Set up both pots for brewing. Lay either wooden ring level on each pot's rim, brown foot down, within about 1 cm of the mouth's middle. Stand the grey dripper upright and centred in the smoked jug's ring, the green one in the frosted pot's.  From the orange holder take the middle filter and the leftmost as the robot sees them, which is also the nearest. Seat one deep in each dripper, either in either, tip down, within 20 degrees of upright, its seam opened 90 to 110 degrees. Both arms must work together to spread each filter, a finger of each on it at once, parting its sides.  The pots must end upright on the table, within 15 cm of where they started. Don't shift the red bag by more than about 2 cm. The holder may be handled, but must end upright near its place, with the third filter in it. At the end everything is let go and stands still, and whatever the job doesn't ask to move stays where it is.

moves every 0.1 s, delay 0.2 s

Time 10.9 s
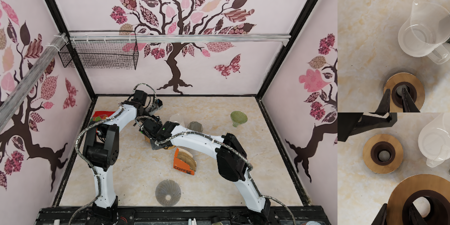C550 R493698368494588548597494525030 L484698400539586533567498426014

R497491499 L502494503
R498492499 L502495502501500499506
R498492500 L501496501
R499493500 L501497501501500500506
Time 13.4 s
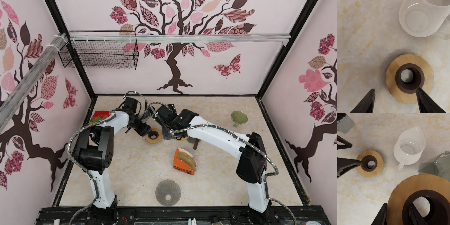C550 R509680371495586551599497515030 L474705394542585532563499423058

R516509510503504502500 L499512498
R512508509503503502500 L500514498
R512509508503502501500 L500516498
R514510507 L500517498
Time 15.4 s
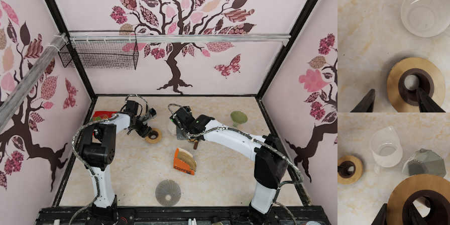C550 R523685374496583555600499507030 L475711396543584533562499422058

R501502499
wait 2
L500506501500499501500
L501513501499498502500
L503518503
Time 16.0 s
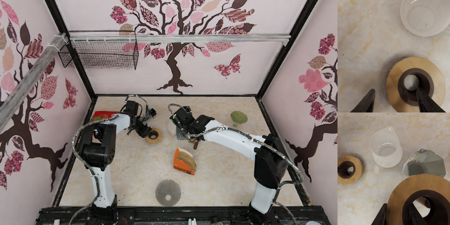C550 R524685374497583555600499507030 L475711396543584533562499422058

L504520505
L501513506500498502495
L498506506501497502495
L496501505501497502492
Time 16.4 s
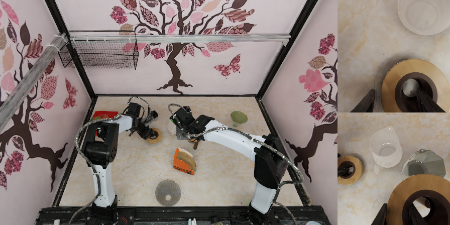C550 R524685374497583555600499507030 L478716396543584531561498421057

L495501504501497502492
L495501503501498502492
L495501503500498502492
L496501502500498502492
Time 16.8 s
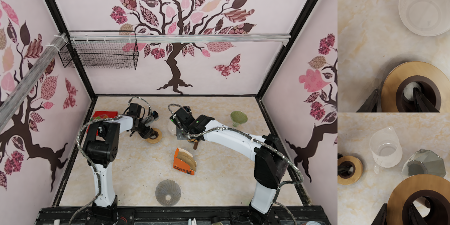C550 R524685374497583555600499507030 L478716397543584532562499421046

L497501501500498501492
L498500501500499501492
L499500501500499500492
L499500500500500500492
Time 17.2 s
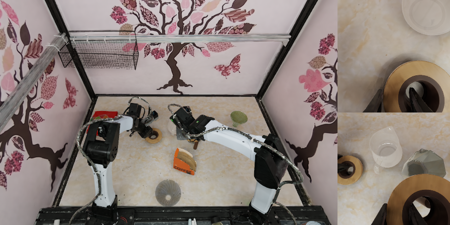C550 R524685374497583555600499507030 L477717397542585533563500422035

L500500500500500500492
L500500500500500500492
L500500500500500500495
L500500500500500500506
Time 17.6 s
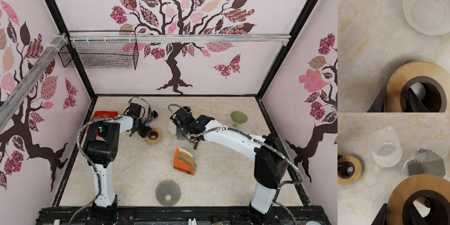C550 R524685374497583555600499507030 L477717397541585533563500423029

L500485500
L501471500
L507454502500499500500
L515438505501497500500
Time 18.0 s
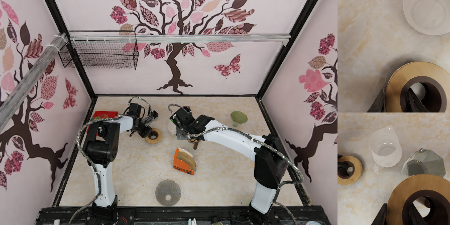C550 R524685374497583555600499507030 L477717397541585533563499423029

L531427510503495499500
L543425511504492499500
L545435508502491499500
L539446506500489499500
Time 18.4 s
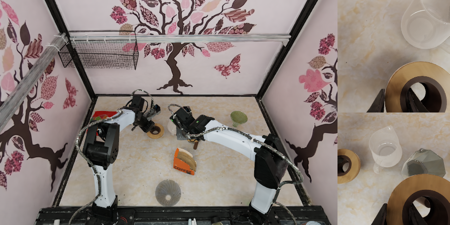C550 R524685374497583555600499507030 L482705400539586533565500424029

L520464502499491499500
L505481501498493500500
L497495498497495501500
L496496499499497501500
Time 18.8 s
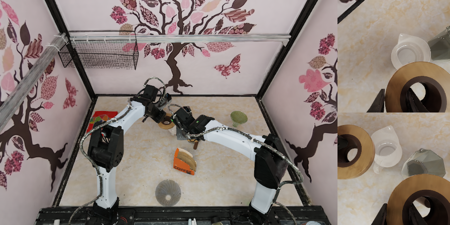C550 R524685374497583555600499507030 L496689402539584538569501428029

L498493502
L500492503
L500492502
L501492502
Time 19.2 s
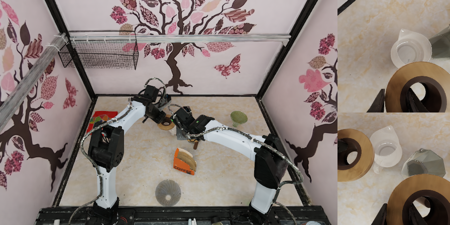C550 R524685374497583555600499507030 L495690401536586537571500430029

L501492502
L501493502
L500495501
L500497500
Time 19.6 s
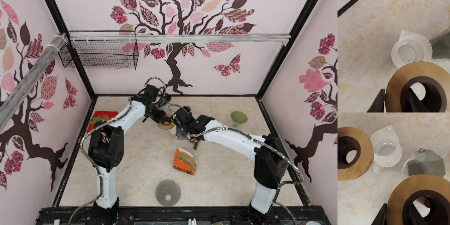C550 R524685374497583555600499507030 L495689401536585537572500430029

L500497499
L500498499
L500498499
L500498499
L500498499
L500498499
L500498500
L500498499
L500498500
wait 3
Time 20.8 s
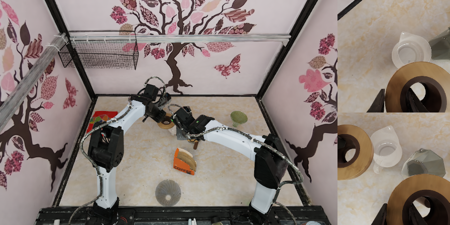C550 R524685374497583555600499507030 L495689402536585538572500430029

hold
R504503512 L510502508
R508505524499499499500 L520504516
R512508537499498499500 L529506526500499499500
R509507543500497500500 L535516530
R500500534501495502500 L527525520495499501500
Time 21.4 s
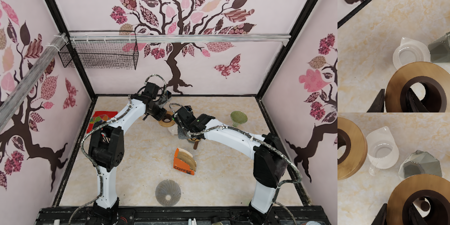C550 R527687377500584554600496506030 L497685405538583541572502430029

R493497529502494504500 L521529515494498502500
R492497526502494504500 L517526513494498502500
R491498524502494504500 L516522514496498501500
R491503517502495504500 L511526508496499501500
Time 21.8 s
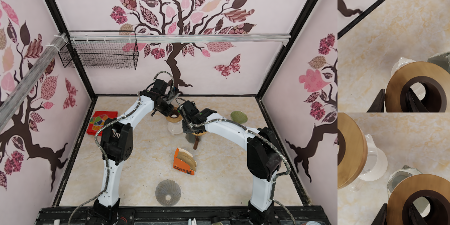C550 R533691387503585553600493506030 L506687412539583541572501430029

R491504511502496504500 L505531501496499502500
R488504507502497505500 L502532500496499502500
R489508503501497504500 L502534499496499502500
R491511501500498504500 L502532500497499501500
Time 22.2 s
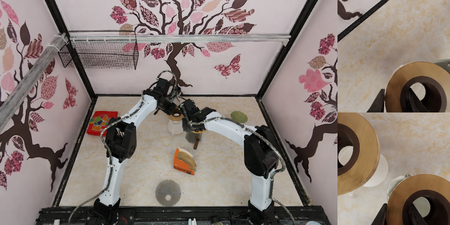C550 R532693391502584554599493508030 L509689414539583541572501431029

R491511501500498503500 L503528502
R491510501500498504500 L503526502
R491510501500498504500 L502523502
R492508501500498504500 L502522502
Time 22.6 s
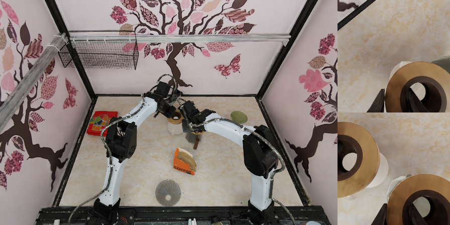C550 R533695391501584554599493508030 L508694413538584539573500431029

R491505502500498504516 L502519502499500501517
R491503502500498504516 L503514503499500500517
R492503501500498503511 L503514502499500500511
R493503501500498503500 L502514501
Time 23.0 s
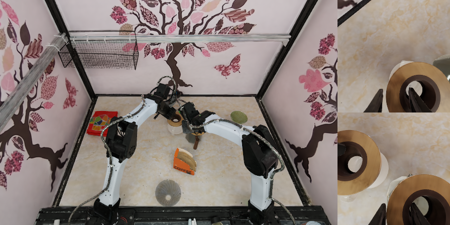C550 R532697391501584555599494508040 L508696413538584540573500431040

R493504500499498503500 L502515501
R494504500499498502500 L501515500
R495503500 L501516499
R497502500 L501515498497500501500
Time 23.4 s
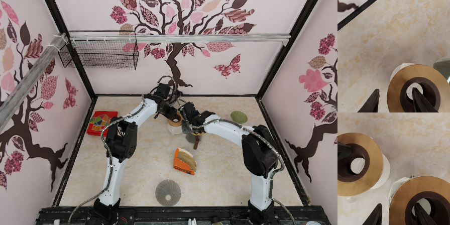C550 R531697391499583555599495509046 L509696414538583541573500431045

L501511498
L501506498
hold
hold
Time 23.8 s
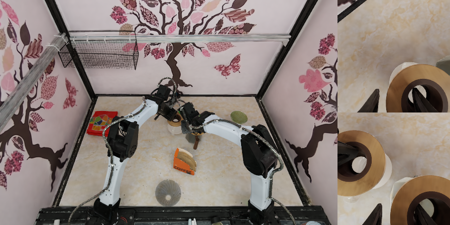C550 R531698391498584554599496510046 L508699414538584539573499431045

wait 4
R500487499 L499487499
R500474497 L498475498
R506462497501502501500 L497465492
R512453497502503502500 L496456487500502499500
R527456497502506504500 L494462474499504497500
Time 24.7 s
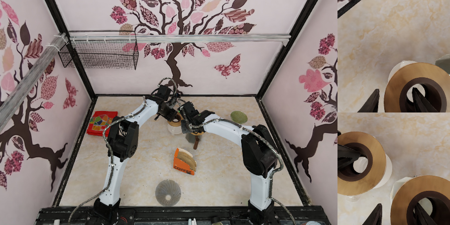C550 R531696391498584554599496510046 L509699413537585538573499431045

R539456499504508506500 L494463464499507495500
R547458502505510508500 L493467457499509493500
R538471500504508506500 L496473469500507494500
R534477499503507505500 L497479471500507494500
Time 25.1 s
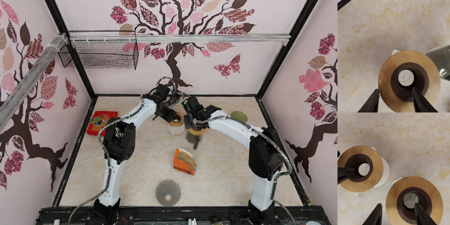C550 R536686392497583556600499507046 L507694405539586533571495430045

R534479499503507506500 L497483468499508494500
R540476499504508507500 L495485460498509494500
R534474501505507507500 L497480471501508494500
R534473503506508507495 L498478471502509493495
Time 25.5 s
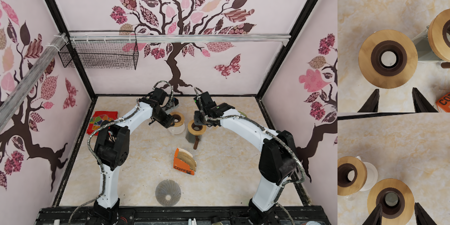C550 R547682392498582557600503499046 L505694394544586525566488426045

R534476503507508508495 L497480469501509492495
R541479501506508508500 L496483460499510492500
R533480501506507507500 L497483471500508493500
R534481503507507507500 L497482471501508493500
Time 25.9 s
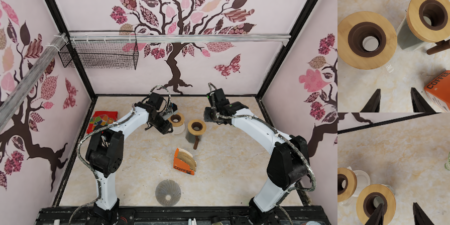C550 R558677393499580560599509490042 L504693383549585518560482422041

R534485503508507507500 L496484467500508493500
R540489502507508508500 L494487459498509492500
R533487503507506507500 L496485470499508493500
R532488505508506507495 L496485469499508493500
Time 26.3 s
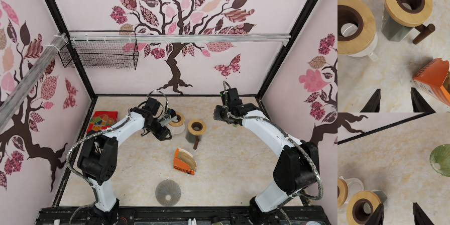C550 R570676394500578562597515481042 L503692372554584512554477419041

R532492505509506507495 L495488464497509493500
R537497504509507508500 L492491455496510493500
R530494504508506506500 L494489465497508494500
R529494505509505506500 L495489464497508493495
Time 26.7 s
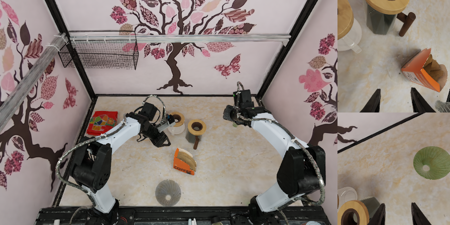C550 R582678395501577564594521473037 L501691362558581506547473416041

R529496507510505506500 L495490462496508493495
R534503506510506507500 L493492453494509493500
R528498505509506505500 L495490464495508494500
R527498507510505505500 L495490462495508493500
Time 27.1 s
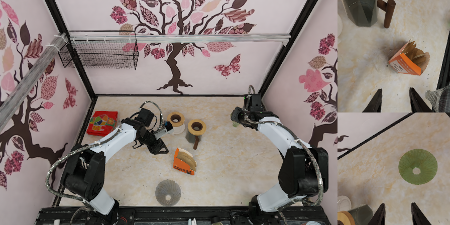C550 R593682396502575566590527467037 L500691352562579499540468414037

R528500509511505505500 L495491459495509493500
R534507508510506506500 L493493450493510493500
R529505507508506505500 L495491461495508494500
R525507509507505504495 L497494464495507494495
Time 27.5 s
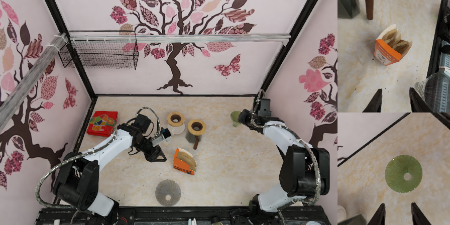C550 R603686396503572569586533462037 L498691342565576492533463413037

R520508510507504504495 L498497466495507494495
R520511509507504505500 L499499465494507494500
R521510507506505505500 L500497468495507495500
R514503506506504503500 L501495477496505495500
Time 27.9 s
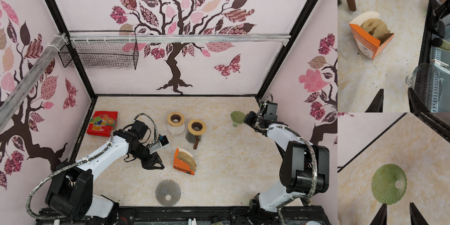C550 R611691398505570572583537458033 L496691333567573486527459413032

R506500508505502502500 L503497481497504496500
R501501509505501502500 L503500484497503496500
R501505508504501502500 L504502486498502497500
R501505507503501502500 L505501490498501497500
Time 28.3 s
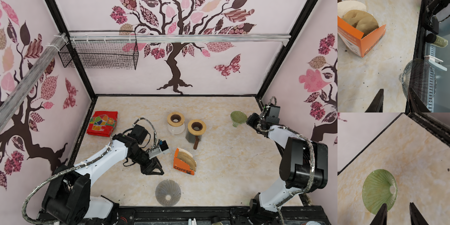C550 R616694399506568573581540456033 L496693327567572482523457413032

R501504506503501502500 L505499492499501496500
R501503506503502502500 L505499493499501496500
R501503506503502501500 L504500492499501497500
R501502505503502501500 L504498492499501497500
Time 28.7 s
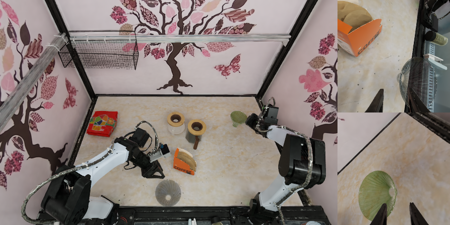C550 R616697401506568573580540456033 L497695325567572481522456413032

R501500504503502501500 L503495494499500497500
R500498502503501501500 L502494496499500497500
R500497501 L502493496499500497500
R500498501 L501494495499501497500
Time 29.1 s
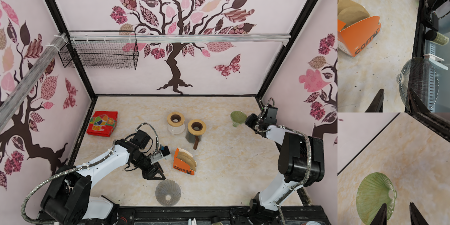C550 R616699402506567574580541456033 L497697324567571480522456413032

R500498500 L501494494499501497500
R500498500 L501495495
R500498500 L500497495
R500497501 L500499496
